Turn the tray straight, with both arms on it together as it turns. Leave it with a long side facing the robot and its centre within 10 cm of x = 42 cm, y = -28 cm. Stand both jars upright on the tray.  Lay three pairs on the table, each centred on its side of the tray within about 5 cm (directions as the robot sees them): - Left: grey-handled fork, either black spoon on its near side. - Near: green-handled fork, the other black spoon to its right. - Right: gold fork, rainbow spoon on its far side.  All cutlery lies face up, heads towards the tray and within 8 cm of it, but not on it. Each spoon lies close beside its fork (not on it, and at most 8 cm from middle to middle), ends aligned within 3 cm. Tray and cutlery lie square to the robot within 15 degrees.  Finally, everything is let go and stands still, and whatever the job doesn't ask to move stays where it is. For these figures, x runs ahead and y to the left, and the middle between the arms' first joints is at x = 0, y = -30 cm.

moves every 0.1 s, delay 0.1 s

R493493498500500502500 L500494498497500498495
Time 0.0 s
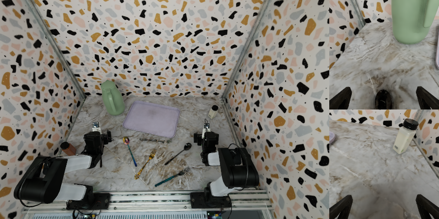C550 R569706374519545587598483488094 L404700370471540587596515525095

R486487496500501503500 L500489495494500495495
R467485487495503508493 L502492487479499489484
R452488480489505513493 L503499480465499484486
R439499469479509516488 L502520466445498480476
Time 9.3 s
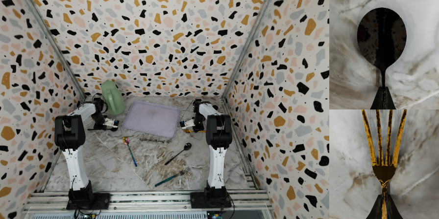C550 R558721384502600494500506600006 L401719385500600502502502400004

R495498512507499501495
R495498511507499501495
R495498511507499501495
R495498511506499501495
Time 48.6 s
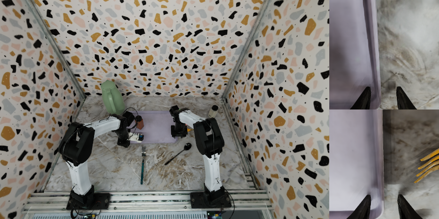C550 R526720373501600499600499501039 L443719357500600498502498400039

R500500500 L500500500
L501500503
L501500504
L501499506
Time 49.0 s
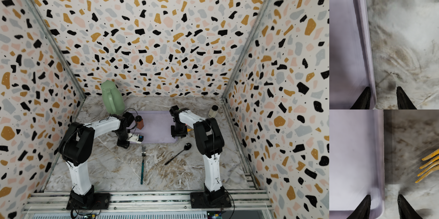C550 R526720373501600498600499501039 L443719355500600495502495400040

L501498506
L501499506
R500492501 L501492507504500499500
R500485502502500500500 L502486508505500499500
R499476503503500501500 L502477508505500499500
R499467504504500501500 L502468508506500498500
R501454506505500501500 L506458507506499498500
R504443509507501502500 L509453506506498498500
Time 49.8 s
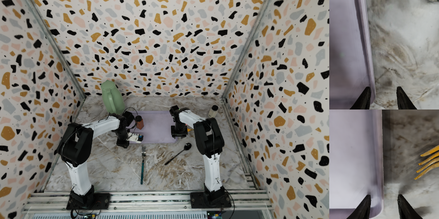C550 R526720372501600497600499501039 L443715355500600496502496400040

R517436518511502501505 L526458501506494497500
R532434523514503500505 L541466495505490497500
R552440533517505499510 L561482489504485496500
R567445539519506497507 L573493488504480496500
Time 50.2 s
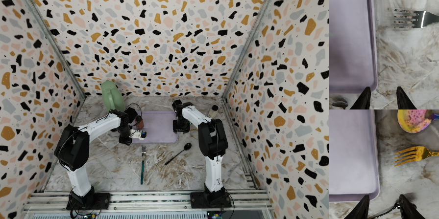C550 R530708376500600502600500497045 L451706354502600500504499400040

R573448544521505496510 L581499489504475494500
R573447546523504495507 L584502491504472494500
R571444549525502495511 L586499494506470492500
R570441552527502494507 L588495496507469491500
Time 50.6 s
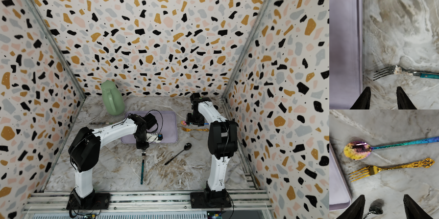C550 R553701386503599513599499487058 L476706347505600501520500402040

R571441554528502494511 L588494497507469490500
R571443554527502494507 L587495497507469490500
R566455550523502495509 L578497497506471491500
R560469548520501496506 L571497497506473492500
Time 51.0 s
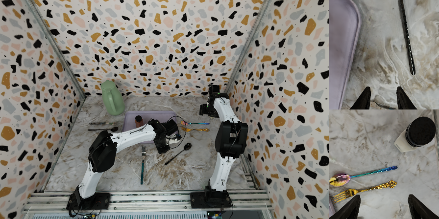C550 R576690400508594533598499479071 L505706342513599507541501409040

R543478537515500497505 L551497501505477494500
R528479529513498498500 L535497504505481496500
R514474521511498498500 L516497507504487498500
R506470517511497498500 L508497509504491499500
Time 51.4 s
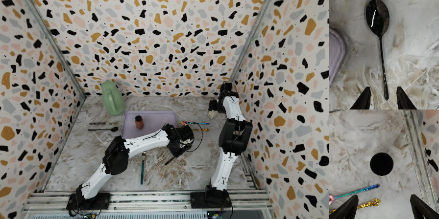C550 R591690407511591539597499475077 L522706338516598510556499417040

R503472514510497498500 L504497510504494499500
R503476512509498498500 L504497511505495499500
R503476511508498498500 L505498511505496499500
R504476511508498498500 L506498511505497499500
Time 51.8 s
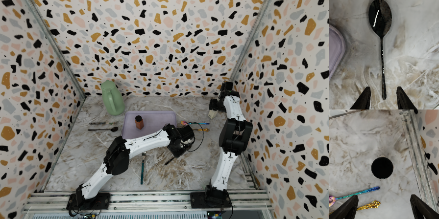C550 R591688409510591541597500476077 L522706338515598511560499420040

R504478510508499498500 L505498510504498499500
R502484507506499498500 L503499507503499499500
R501490503503500499500 L502499504
R500491500 L502499502
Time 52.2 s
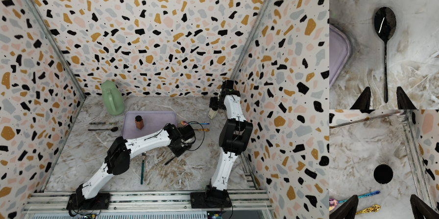C550 R591685412511588546598499478077 L523705340515598514562502421040

R500492499 L502499501
R500493499
R500494498
R500494498
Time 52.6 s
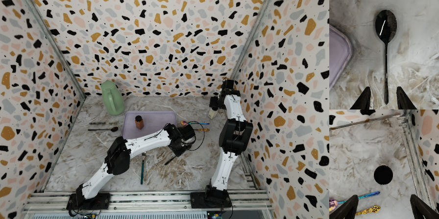C550 R591684412511588547598499478077 L523705341516598515562502421040

R500496498
R500498498
hold
R500502499
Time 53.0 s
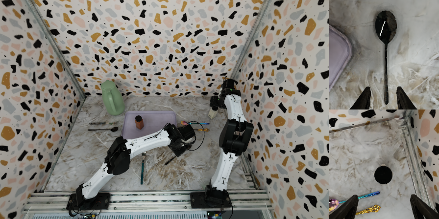C550 R591682412511587548598499478077 L524705341516598515562502421040

R500502499
R500502499
R501503499
R501502499
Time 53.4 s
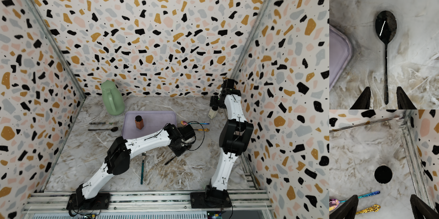C550 R591682412511587547598499478077 L524705341516598515562502421040

R500502500
R500502500
R500502500
hold
R501516507 L502513500
R502530514501499500500 L503525500499500500500
R504545521 L504538501
R505560526 L505544502498501501500
R504559523 L506539503
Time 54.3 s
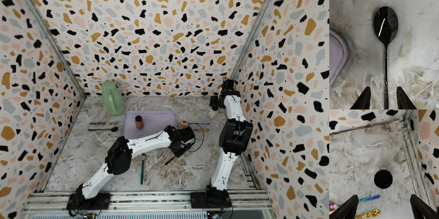C550 R592685415512586550598499478077 L524711341516598515562502421040

R503548518 L506529503
R502529511 L504516502
R501518507 L503508501
R501515505 L501507500
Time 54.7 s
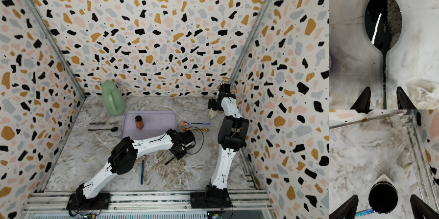C550 R593696419511587548598499478077 L526718342516598514562502421040

R500517503 L499507499
R500518502 L498507499
R500518501 L498508499
R500518500497500501460 L498507499
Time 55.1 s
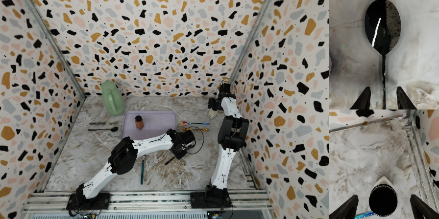C550 R593696420512586550598499478077 L526719342516598515561501421040

R499515499497500501460 L498506499
R499509499498500501460 L498504499499500501461
R499506498499500501460 L499502500500500500461
R500505498499500501460 L500500501500500500482
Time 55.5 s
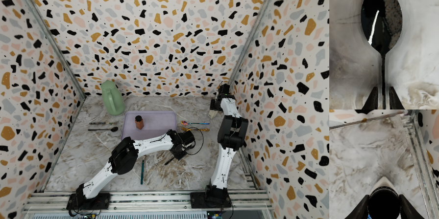C550 R593698420511586549598500478042 L525720341515598514561502421012

R499505498499500501460
R499505497
R499505497
R499505497
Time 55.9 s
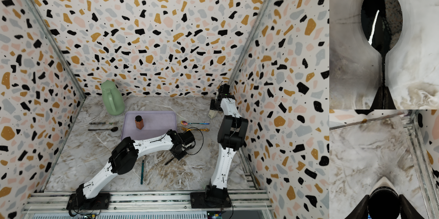C550 R593698421511586550598500478042 L526720341515598514561501421005

R499505497
R499505497
R499505497
R499505497
R499505497
R499505497
R499505497
R499505497
R499505497
R499505497
R499505497
R499505497
R499485497500500500490 L502481500501500498496
R499465497502500500490 L503462501502500496496
R496449495502499500490 L499448499502497496496
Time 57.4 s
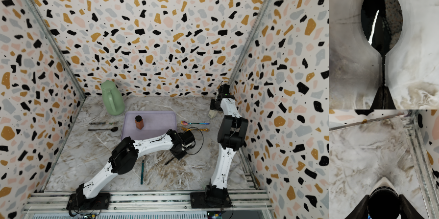C550 R593698421511586549598500478042 L525720341515598513561501421005

R493434495502498499490 L495437498502495495496
R477425496505495498490 L476435490501483495496
R461425495507492498490 L461435483501472494496
R436442486505486498490 L440450475500457494496
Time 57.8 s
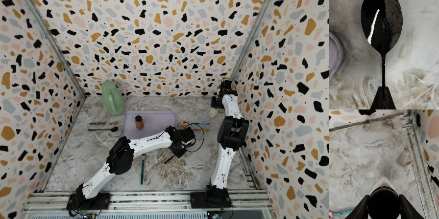C550 R591690418509589546598500479042 L522709340515598513566500425005

R417446480506482498490 L429467471501446495496
R410447479508480499490 L428490471502442495496
R411449481510479499490 L434504476504441495496
R415453484511480500490 L453523483505452496496
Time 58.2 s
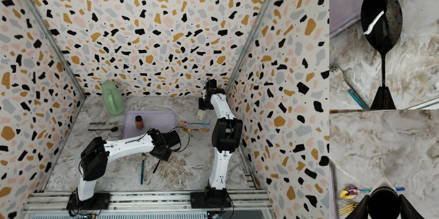C550 R564688411500591541600501498042 L498703331505599516593501462005

R417458484511480500490 L469537489505462498496
R416464486511481501490 L488536497505476497496
R414468488511480502490 L499529501506485496496
R413467489512481503490 L505518503506492496496
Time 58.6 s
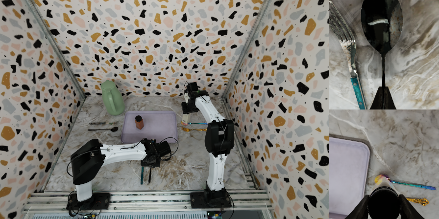C550 R536689403491593537598501521042 L486715326497599517600504496005

R413466490512481503490 L504510502505495497496
R419474492513483504490 L502503501505497498496
R424483495513485505490 L500500500504498499496
R443497502512489505490 L498499499503498500496
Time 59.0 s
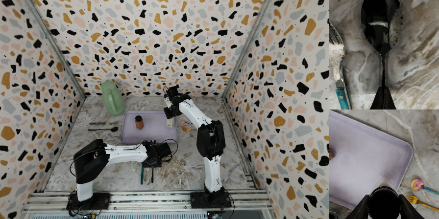C550 R509690395483592535590501543042 L488719328500598519600500500005

R460510506511493505490 L497499498503499501496
R478513510510497504490 L496499498503499501496
R488507516510500504490 L496499497503499502496
R492501516509501504490 L496498498
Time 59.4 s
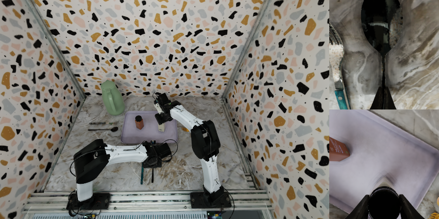C550 R497697393478590536586501551042 L488720328500598520600500501005

R495502511507501502490 L498497499
R500500500500500500490 L500500500500500500496
R500500500
R502500499
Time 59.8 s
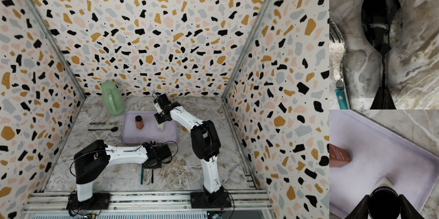C550 R496698395475588540586501551042 L488720327499598522600501501005

hold
R501499498499500499534 L502483501501500498517
R501499498499500499534 L504467501502500496517
R501480498501500500530 L503448501501500496514
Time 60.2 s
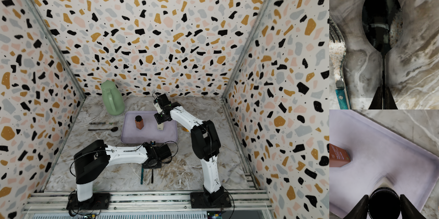C550 R496698394476589539586501551060 L488719327498598521600501501013

R501455499504500503500 L504433501501500496500
R500435500506500503500 L501437500500500499500
R500421501507500504500 L494449497498500503500
R501425500507500503500 L489472494497500506530
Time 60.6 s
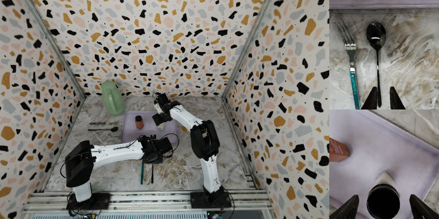C550 R497696393478591535586501551075 L491701329504597524600496501020

R503437496504500502500 L489486494497500506530
R504457495 L491494495498500504516
R504470496 L496495497
R503478497 L499494499
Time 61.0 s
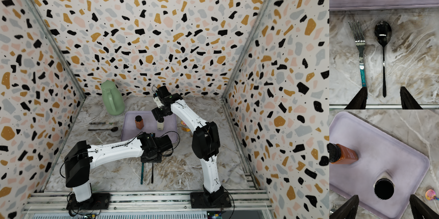C550 R497684393477590536586501551075 L488698327499598522600501501050

R501478499504500502500 L501494500
R500477501505500502500 L501494500
R500477502505500502500 L502495500
R500476502505500502500 L501497500
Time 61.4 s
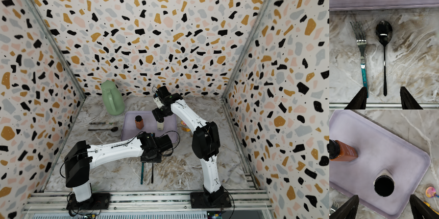C550 R497685392478591534586502551075 L488697327498598521600501501050

R499476503506500503500 L501498500
R499476504506500503500 L501498500
R499479503505500503500
R499481503505500502500
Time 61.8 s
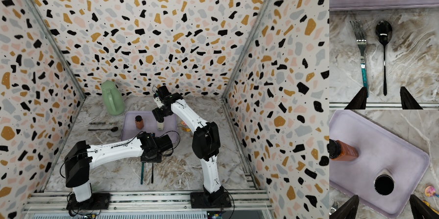C550 R497683392478591535586502551075 L488697327498598521600501501050

R500487502504500501500
R500495501
R500501502
R500504502
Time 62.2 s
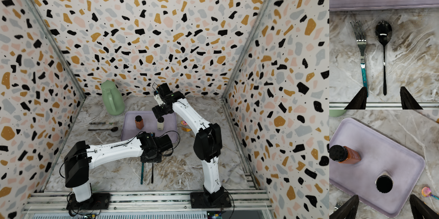C550 R497678392476589539586501551075 L488696327499598522600501501050

R500504502
R499504501
R499504501
R499504501
R500504501
R500504500
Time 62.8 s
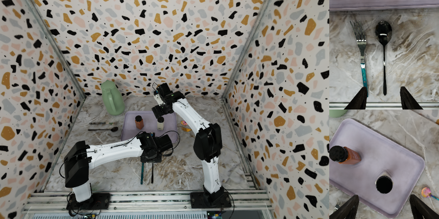C550 R497678393475589539586501551075 L488696327499598522600501501050

R500504500
R500504500
R500504500
R500504500
R500504500
R500504500
R500504500
R500504500
R500503500
R500502500
R500501499
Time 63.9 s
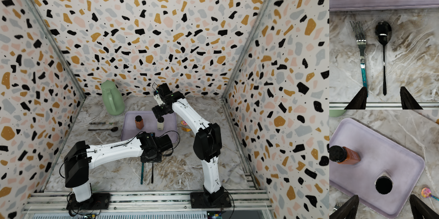C550 R497679393476589539586501551075 L488696327499598522600501501050

hold
